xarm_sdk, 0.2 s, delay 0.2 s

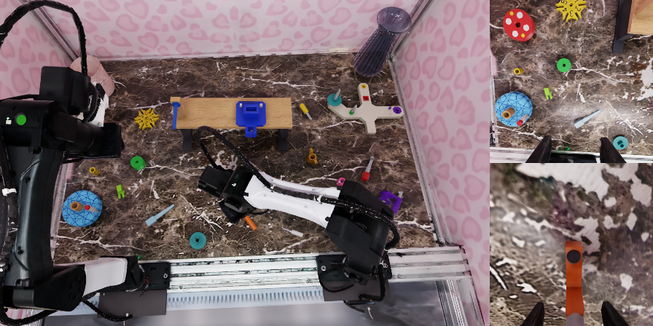R 172 1 45, 2 1 -100, 55 -83 0, 50. L 279 286 277, 28 1 -96, 0 -100 -1, 41. Camera 5 -2 879, 34 -1 -94, -4 -100 0
right.set_servo_cartesian([172.5, 1.4, 45.2, 179.8, -1.1, 33.4])
right.set_gripper_position(461)
left.set_servo_cartesian([278.7, 286.3, 277.4, -179.6, -16.0, 0.2])
left.set_gripper_position(375)

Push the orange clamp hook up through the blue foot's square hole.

right.set_servo_cartesian([170.8, -2.1, 33.4, 179.8, -0.1, 33.5])
right.set_gripper_position(78)
left.set_servo_cartesian([278.6, 286.4, 277.7, -179.6, -16.0, 0.1])
left.set_gripper_position(369)
